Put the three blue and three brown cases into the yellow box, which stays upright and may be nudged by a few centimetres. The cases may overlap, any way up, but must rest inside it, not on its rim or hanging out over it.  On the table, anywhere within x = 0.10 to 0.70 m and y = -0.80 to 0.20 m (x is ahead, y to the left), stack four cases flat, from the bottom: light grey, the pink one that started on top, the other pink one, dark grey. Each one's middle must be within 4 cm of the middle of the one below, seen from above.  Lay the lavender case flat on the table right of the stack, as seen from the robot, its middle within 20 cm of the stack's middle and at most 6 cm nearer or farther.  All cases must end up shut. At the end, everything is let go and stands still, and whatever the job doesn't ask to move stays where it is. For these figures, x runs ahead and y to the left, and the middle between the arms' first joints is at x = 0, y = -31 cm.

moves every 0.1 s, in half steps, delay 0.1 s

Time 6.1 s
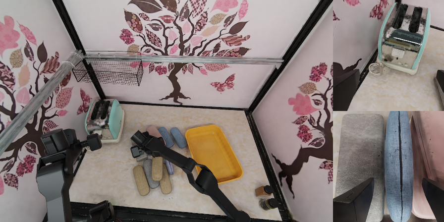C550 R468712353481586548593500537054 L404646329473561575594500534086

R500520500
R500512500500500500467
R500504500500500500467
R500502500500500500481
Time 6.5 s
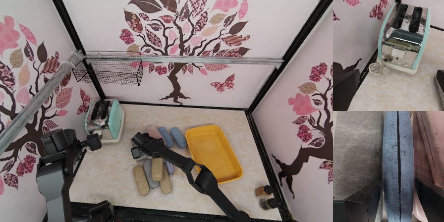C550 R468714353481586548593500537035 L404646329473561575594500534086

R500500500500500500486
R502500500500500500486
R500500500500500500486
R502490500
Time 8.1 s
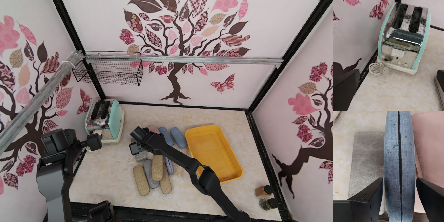C550 R468698353478583550593502538035 L404646329473561575594500534086

R500466500504500506490
R500468500504500506490
R500470500504500506490
R500480500
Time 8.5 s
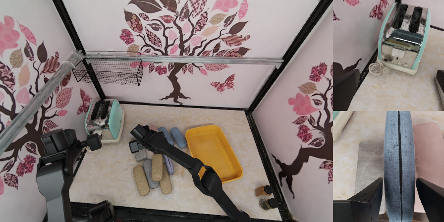C550 R468692353475581553593504538035 L404646329473561575594500534086

R500492500
hold
hold
hold
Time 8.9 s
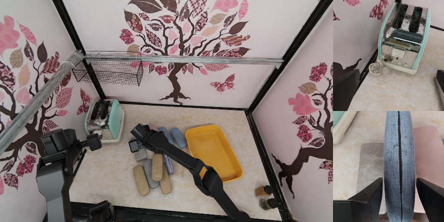C550 R468691353475581553593504538035 L404646329473561575594500534086

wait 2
R504498500500502500490
R516498501496508500490
R532500500492514501490
R550500496490522501490
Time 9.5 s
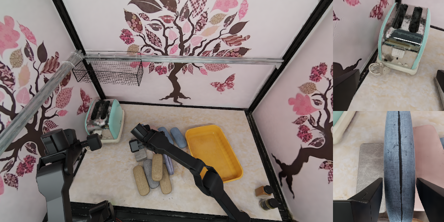C550 R470691352477582552594505533035 L404646329473561575594500534086

R566500495488530503490
R580502492484538503490
R591504487484544503490
R603502482484548503490
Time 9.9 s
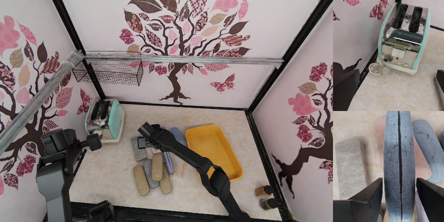C550 R486690351489587549599509508035 L404646329473561575594500534086

R610502475484552503490
R618504469484556503490
R623504462484560501490
R625504454486562499490
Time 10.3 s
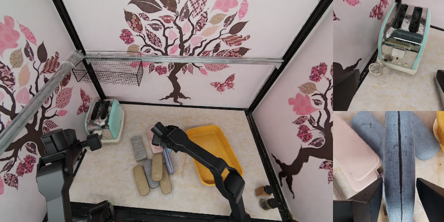C550 R509690346505591541595509469035 L404646329473561575594500534086

R624506446490562499490
R622506440492562499490
R617504437494560496490
R611504435496558494490
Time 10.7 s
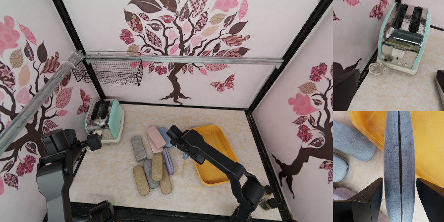C550 R534690334523593530572504431035 L404646329473561575594500534086

R605506434496556494490
R595508434498552494490
R585506437500546494490
R574506442500540494490
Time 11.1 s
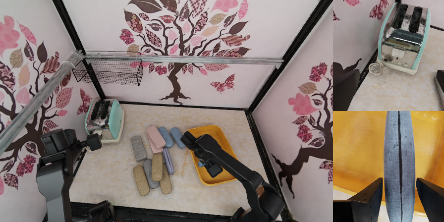C550 R554690322536591518543501410035 L404646329473561575594500534086

R560506449502534494490
R549504458502528494490
R536502469502520496490
R521502482500512498490
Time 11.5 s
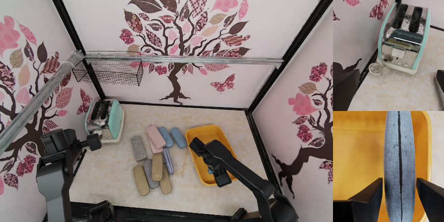C550 R564691314542590512524501403035 L404646329473561575594500534086

R508502493
hold
hold
hold
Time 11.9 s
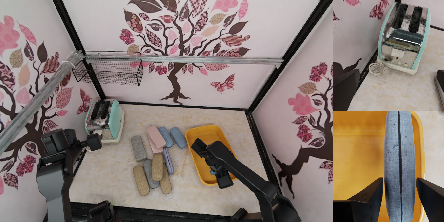C550 R565691313543590511522501403035 L404646329473561575594500534086

hold
R500512500
R500524500
R500530500
R500528500
R500528500
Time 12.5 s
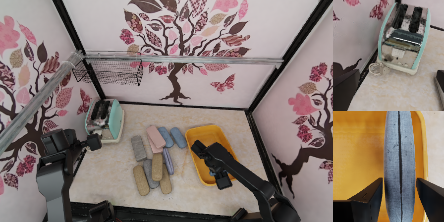C550 R565696313543590511522501402035 L404646329473561575594500534086

R500530500
R500530502
R500530502
R500530500
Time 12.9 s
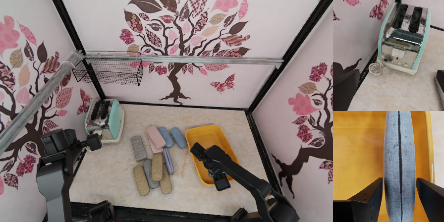C550 R565702313543590511522501402035 L404646329473561575594500534086

R500530500
R500528500
R500528500
R500528500
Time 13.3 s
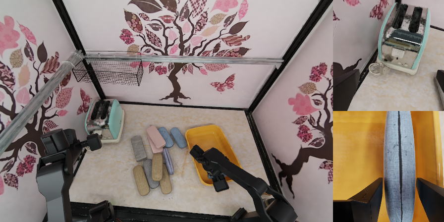C550 R565707313543590510522501402035 L404646329473561575594500534086

R500526500
R500514502
R500512500
R500516500
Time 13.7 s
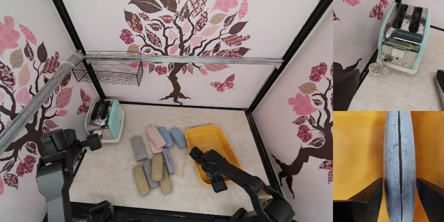C550 R565711313543590510522501402035 L404646329473561575594500534086

R502512498500500498515
R502504500500500500515
R500500500500500500512
hold
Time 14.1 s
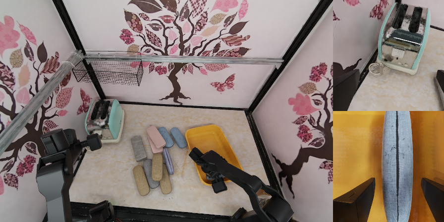C550 R566712313544589510522501402049 L404646329473561575594500534086

hold
hold
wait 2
R500488500
R500478498
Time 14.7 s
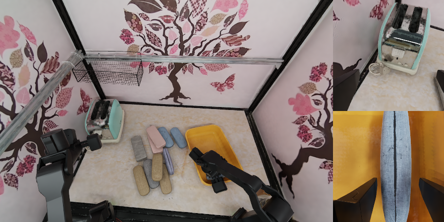C550 R565712313544589511522501402047 L404646329473561575594500534086

R500472498
R500470498
R498474500500500500511
R500478500500500500511
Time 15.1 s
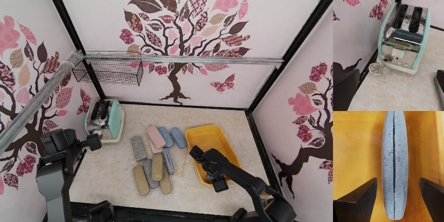C550 R565706313544589511522501402052 L404646329473561575594500534086

R500484500500500500523
R500488500500500500516
R500494500500500500509
hold
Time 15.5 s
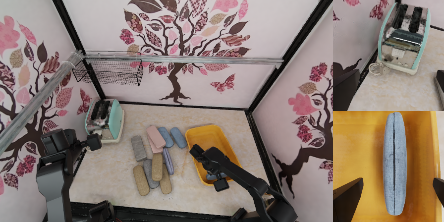C550 R565704313544589511522501403076 L404646329473561575594500534086

hold
hold
hold
R494498502498498502500
R475494514496488502500
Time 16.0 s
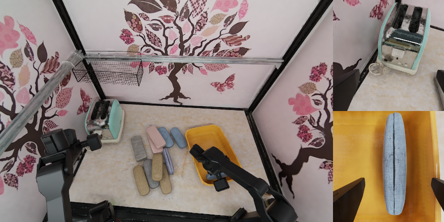C550 R565703313543589511522501403075 L404646329473561575594500534086

R450488528494474504500
R423484538490460507500
R401480544489450509500
R381480545487442511500
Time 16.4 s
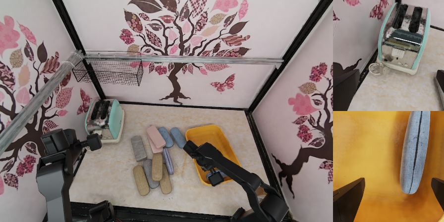C550 R551701320536592515546497411075 L404646329473561575594500534086

R365480541487434511500
R352482532489430509500
R347486522489428509500
R348490512491426509500
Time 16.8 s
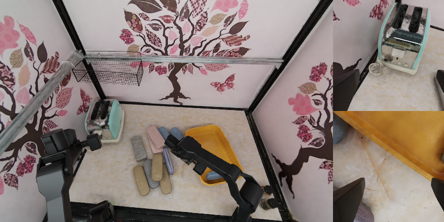C550 R522698327521596520581494442075 L404646329473561575594500534086

R356492499493428509500
R367496490494434506500
R382500481494442506500
R404500479496450506500
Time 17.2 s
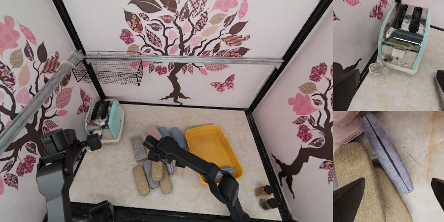C550 R494697325505598520599497486075 L404646329473561575594500534086

R430500481498462504500
R459502489500478502500
R484502495500492500500
hold
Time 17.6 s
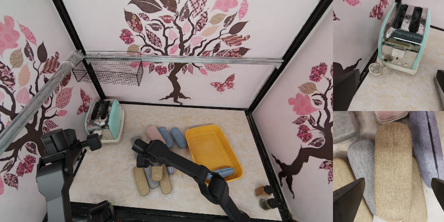C550 R485698322500598520600500504075 L404646329473561575594500534086

hold
hold
hold
R498512500
R496524500
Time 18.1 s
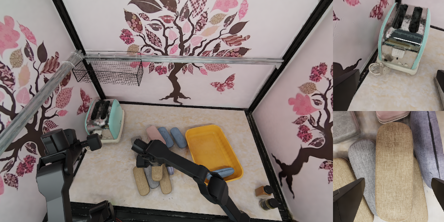C550 R485698322500598519600499504075 L404646329473561575594500534086

R496528498
R496528500
R496528500
R496526500
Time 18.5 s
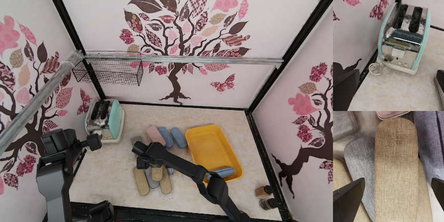C550 R484704322500598519600499504075 L404646329473561575594500534086

R498528500
R500530500
R500528500
R500526500
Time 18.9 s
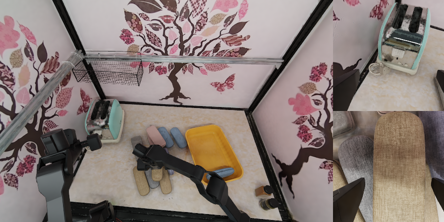C550 R484710322500598519600499504075 L404646329473561575594500534086

R498522500
R498520500
R500510500500500500466
R500502500500500500466
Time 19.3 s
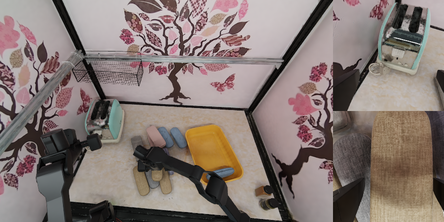C550 R484713322500598519600499504062 L404646329473561575594500534086

R500500500500500500479
R498500500500500500485
R500500500500500500485
R498498500500500502485
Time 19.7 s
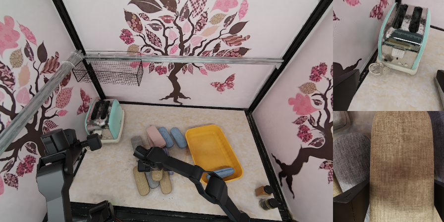C550 R484713322500598519600499504057 L404646329473561575594500534086

R500488500
R500476500
R500470500
R500468500
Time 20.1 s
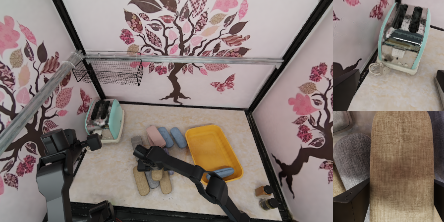C550 R484710322500598519600500504057 L404646329473561575594500534086

R502470500
R500470500
R500470500
R500470500
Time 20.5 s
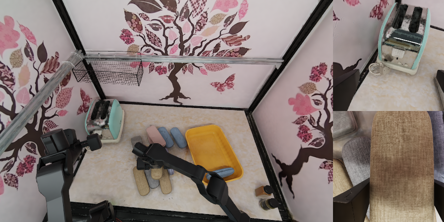C550 R484704322499598519600500504057 L404646329473561575594500534086

R502482498
R500492500
hold
hold
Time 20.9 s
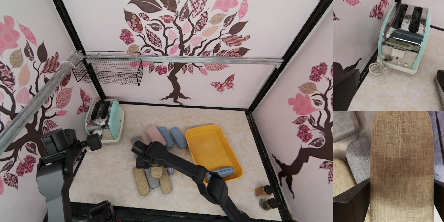C550 R484702322500598519600500504057 L404646329473561575594500534086

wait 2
R513498507500508500490
R548496528502524498490
R599496555504548496490
R644496569504570494490
R680496564506584494490
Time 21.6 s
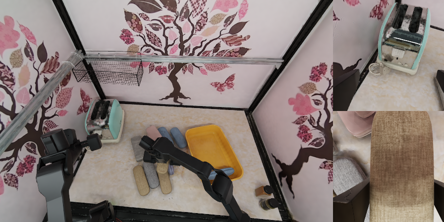C550 R501701331508598520597497474057 L404646329473561575594500534086

R703496550508592493490
R713500526510596493490
R707504502511594491490
R689506479511588491490
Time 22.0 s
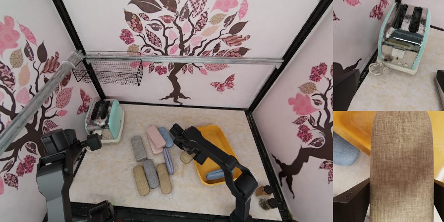C550 R543700338526595516560497420057 L404646329473561575594500534086

R658508468509574491490
R618506467508558493490
R568506475506534496490
R525502488502514498490
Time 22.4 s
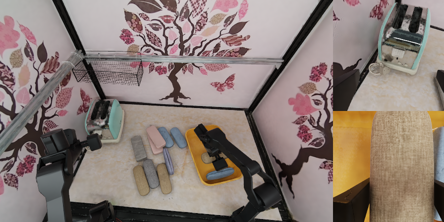C550 R568700332537593508523500403057 L404646329473561575594500534086

R504502498
hold
hold
hold
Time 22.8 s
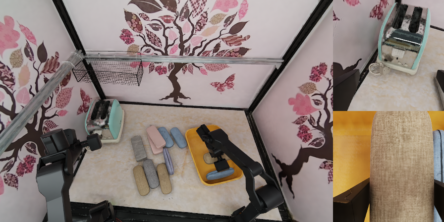C550 R568700332537593508522500402057 L404646329473561575594500534086

hold
R500510500
R500522500
R502530500
R502530500
R500530500
